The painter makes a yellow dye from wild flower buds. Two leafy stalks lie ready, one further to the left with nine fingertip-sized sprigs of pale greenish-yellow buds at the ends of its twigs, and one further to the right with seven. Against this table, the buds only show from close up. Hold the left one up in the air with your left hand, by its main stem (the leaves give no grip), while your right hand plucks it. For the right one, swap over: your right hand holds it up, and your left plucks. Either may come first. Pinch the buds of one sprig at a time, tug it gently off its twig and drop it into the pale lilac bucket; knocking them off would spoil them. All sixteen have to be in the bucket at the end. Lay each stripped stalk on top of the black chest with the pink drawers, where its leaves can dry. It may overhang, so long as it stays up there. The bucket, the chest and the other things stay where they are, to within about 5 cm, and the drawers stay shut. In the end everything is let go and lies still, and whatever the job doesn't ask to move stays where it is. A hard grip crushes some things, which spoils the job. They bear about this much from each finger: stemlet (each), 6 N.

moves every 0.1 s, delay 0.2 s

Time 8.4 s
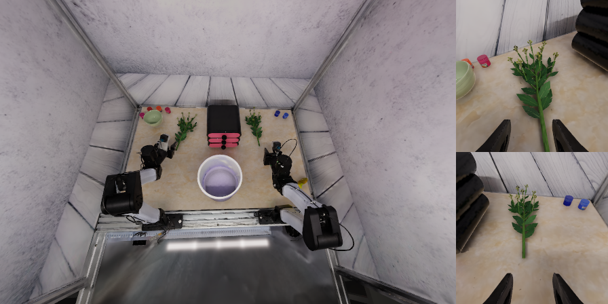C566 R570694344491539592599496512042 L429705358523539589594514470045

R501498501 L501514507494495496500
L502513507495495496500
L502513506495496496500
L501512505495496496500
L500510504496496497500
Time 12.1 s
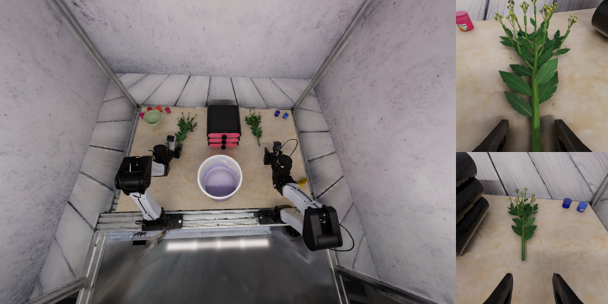C566 R570693345491537592599496511041 L431724363518549585597502478047

L501513494
L502515493
L502517492497500500500
L501520491495500500500
L500500500500500500500
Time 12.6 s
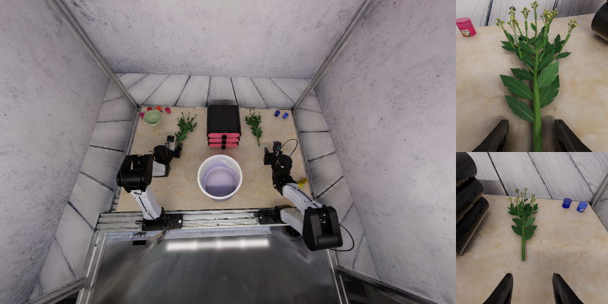C566 R570693345491537592599496511041 L431724364518545588598503478047

L500500500
hold
hold
L500501498
L500501498
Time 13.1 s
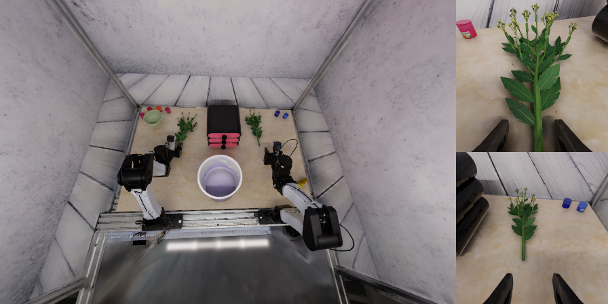C566 R570693345491537592599496511041 L431724365518544588598503478047

L500501498500500500460
L500501498500500500460
L500501498500500500472
L500501498500500500492
L500501498500500500494
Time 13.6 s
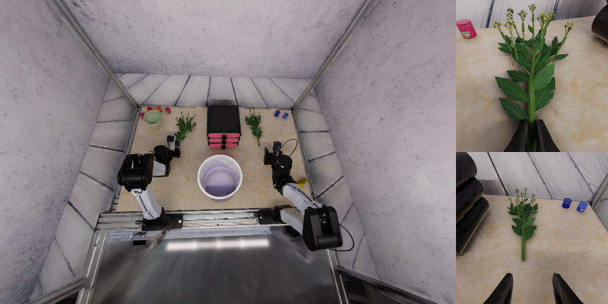C566 R570693345491537592599496511041 L431724365518544588598503478007

L500501498500500500494
L500501498500500500494
R496497497500498500500 L500495498
R492494495500496500500 L500489498
R483488489500491501500 L498475494501501501494
R475482485501486501500 L496462491503503503494
R473484485501486501500 L496459492504503503494
R471486484499484501500 L493456489508506505494
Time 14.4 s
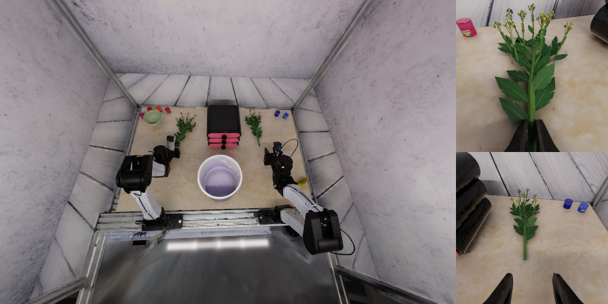C566 R570692344490537592599496512041 L431723364518545587598503478007

R470490483497483500500 L490460481509509506494
R468487481498481500500 L488463474509511508494
R466485479498481501500 L489459473511513509494
R466487478498480501500 L492455474513515510494
R466488478497480500500 L494455472513516510494
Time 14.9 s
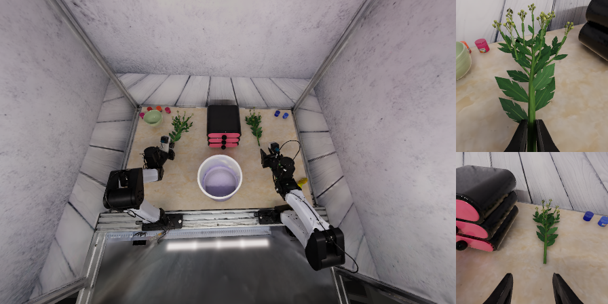C566 R559683338471534590595498532041 L427709355519542589596510474007

R466488478497480500500 L496458470513517510494
R465487477498480500500 L498460469512517510494
R467487477498480501500 L500463469511517510494
R464483475499478501500 L505462466512519511494
R460480472499475501500 L509461461513521512494
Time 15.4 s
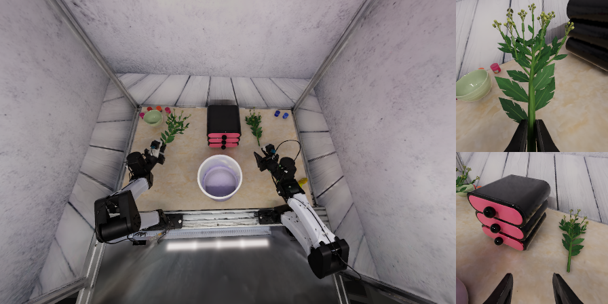C566 R547676331451533580585499553041 L422693345526532591590526465007

R455476469499473501500 L516462459514523513494
R454475467499472501500 L520464458514523514494
R454476466499472501500 L526468460514524514494
R455478466498472501500 L528469461514523514494
R458482467498474501500 L530469464514523513494
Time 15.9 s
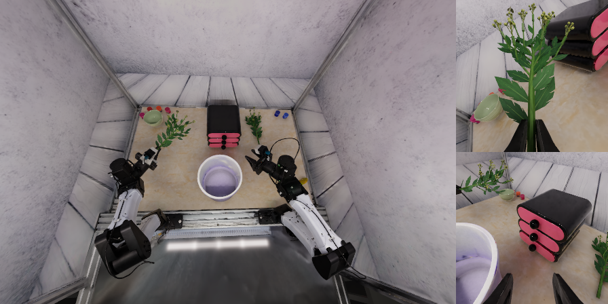C566 R532665322428530563566500575041 L424677332539523589576547455007

R461482469498475500500 L531466465515522514494
R470487474498481500500 L532464467516522514494
R479491480498485500500 L534465467516521514494
R489498486498491500500 L526475475511517509494
R494502490498494499500 L528479476510516508494
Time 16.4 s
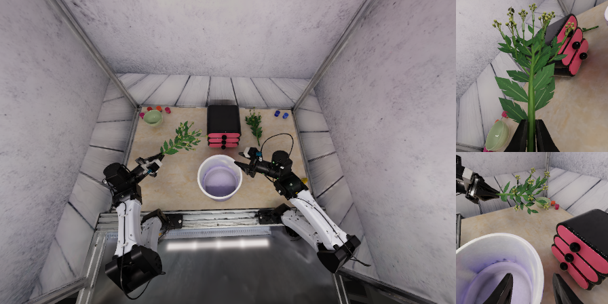C566 R517655312413529539541500591041 L434667320554518582554568450007

R496502492499496499500 L527480478509515507494
R497501494499497500500 L527478478510515508494
R498500494 L525475479511513507494
R498500495 L521478482510512506494
R499500495 L519483484507510504494
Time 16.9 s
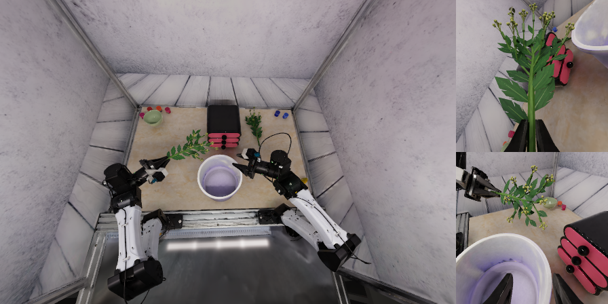C566 R515655310411530535537501593041 L444661313564517575537579450007

R499500497 L515484486506509504494
R500500498 L513483488506508503494
L511484490506507502494
L511485490505506502494
L511484489505506502494
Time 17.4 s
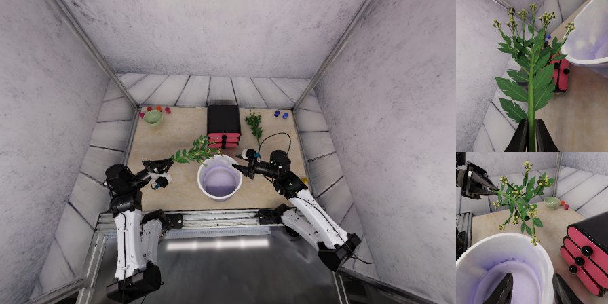C566 R514656309411530533536502593041 L449658309569517570527584453007

L511484490505506502494
L508485492505504502494
L506487494504503501494
L503488496503502500494
L502488497503502500494
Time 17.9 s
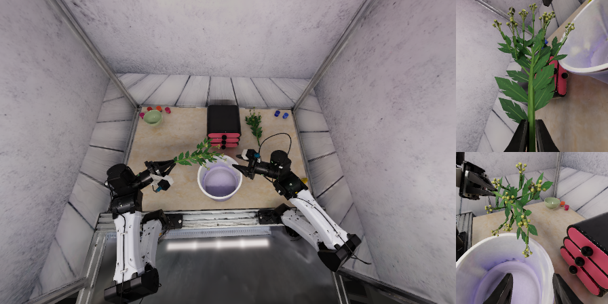C566 R514655309410530533535502594041 L452657307572517567523586454007

L502489497503502500494
L502488497503502500494
L502490497
L502493497
L502497497
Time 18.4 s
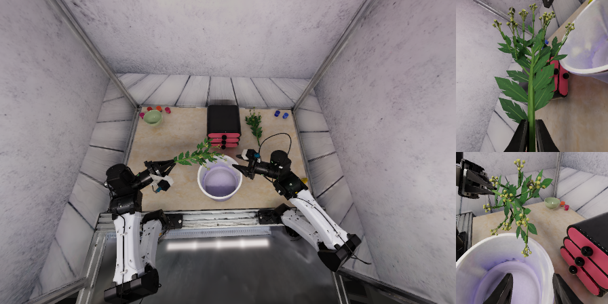C566 R514655309410530533535502594041 L453655307572516567522587456007

L502498497
L502498498
L501499499
hold
hold
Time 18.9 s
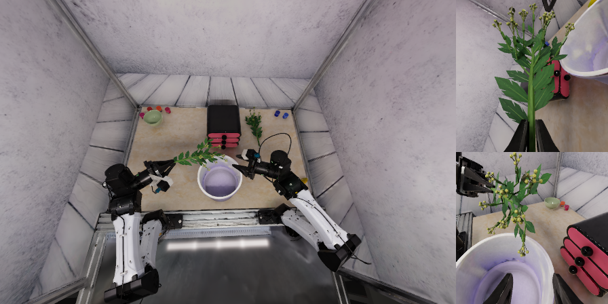C566 R514655309410530533535502594041 L453654306573515566522587456007

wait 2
R497501497
R494501493500500502500
R483503496
R478504502500502503500
R480502508500504502500
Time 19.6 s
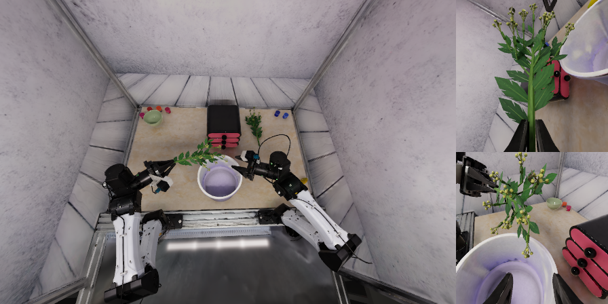C566 R513656307410529532533502594041 L453654306573515566522587457007

R483503514500505502500
R486500515500505502500
R486499515500504502500
R487497513501503502500
R489494511501503503500
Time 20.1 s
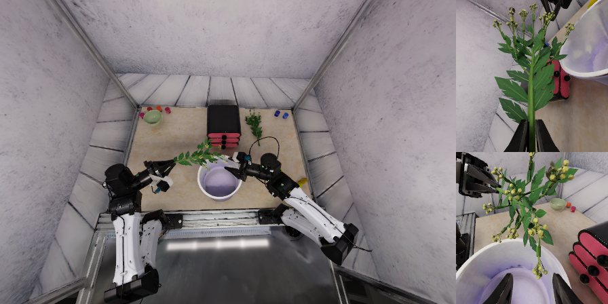C566 R506658307409529531533502594041 L453654306573515566521587456007

R491490510502503503500
R491489510502503503500
R490489510502503503500
R489489510502502503500
R492489509502502503500
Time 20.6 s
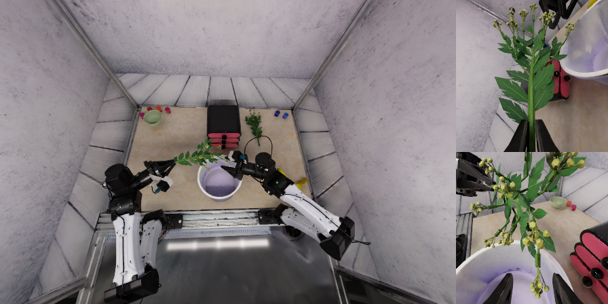C566 R502660308410530532534503594041 L453654306573515566521587457007

R495488508502502503500
R497488506502502503500
R497488506502502503500
R497489506501502503500
R497489505501502503500
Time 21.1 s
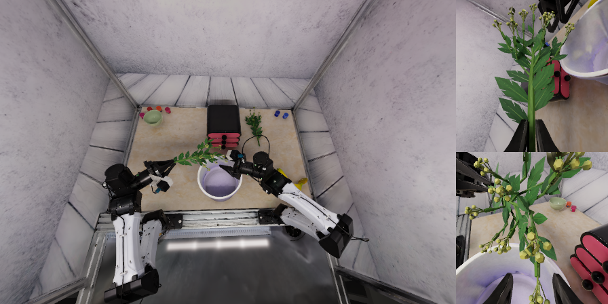C566 R500660309410530532534502594041 L453654306573515566521588457007

R497491504
R498495503
R499498502
hold
hold
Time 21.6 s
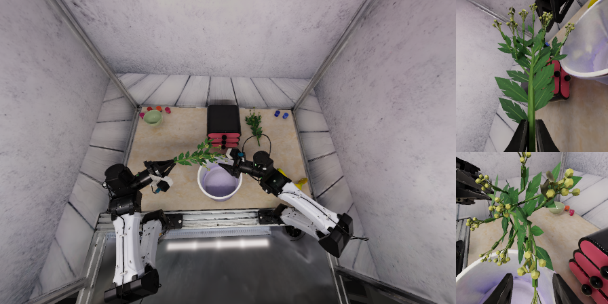C566 R499658310410527533535502594041 L453654306573515566521588457007

hold
hold
R501501500500500500467
R500501500500500500467
R500501500500500500484
hold
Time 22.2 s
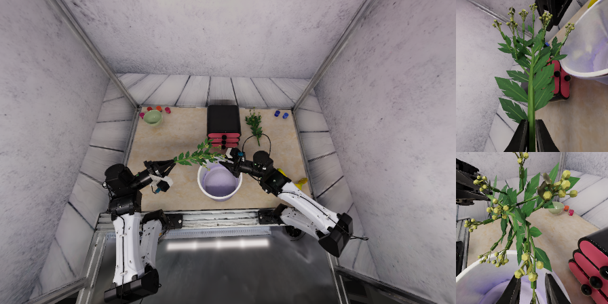C566 R499657311410527534536503593016 L453654306573515566521588457007

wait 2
R505501498500499499500
R510501496
R519502492501499498500
R528503487501499497500
R532507482501498496500
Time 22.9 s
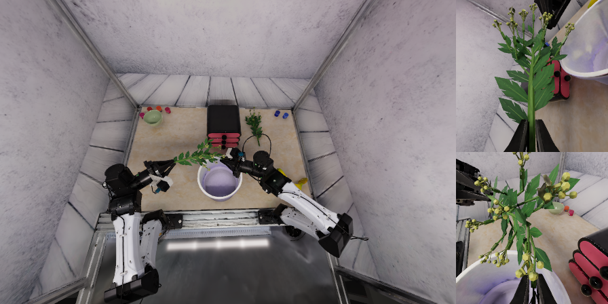C566 R500657311410527534536502593007 L453654306574515566521588457007

R532510480500498494500 L498501502
R516508477501497490500 L495502504500496501494
R498505471501495487500 L496501503500497501494
R488506474501495487500 L498500501
R491503482501497489500
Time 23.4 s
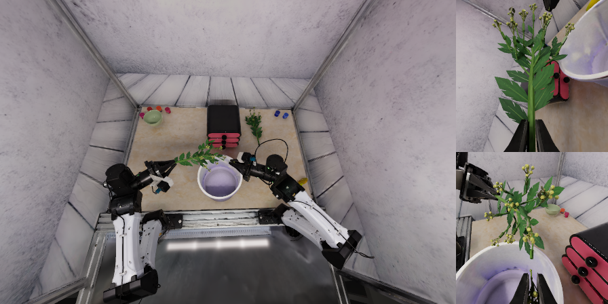C566 R509653305410526534534497594007 L454654306574515566521587456007

R499507495500501492531
R503510500499502493531
R504510500499502495517
R503507499499501496500
R502505498
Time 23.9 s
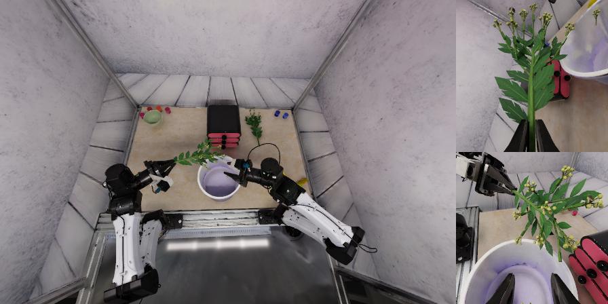C566 R505652299410533530529493595038 L453654306573515566521588457007

R502504498
R503500501501498496500
R504495504502498496500
R507486513504496492500
R511481519506494488500
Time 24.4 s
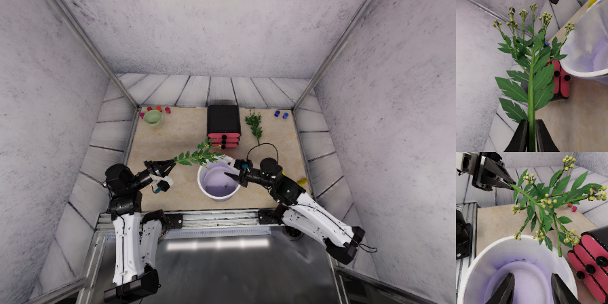C566 R506653299412536531530492595038 L453654306573515566521588457007

R503476522506492486500
R494476517505490485500
R485493509502491488500
R485509503499494492500
R487520499497496494500
